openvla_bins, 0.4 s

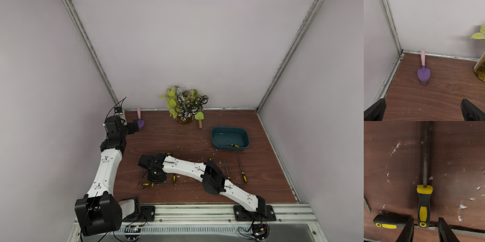R -144 342 855, -16 64 75, 99 10 12, 32. L -307 6 818, -12 -39 91, 99 -13 8, 93. Camera 897, -2 -65 -76

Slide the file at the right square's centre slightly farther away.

170 119 116 133 118 119 88 128 128 128 128 128 128 255
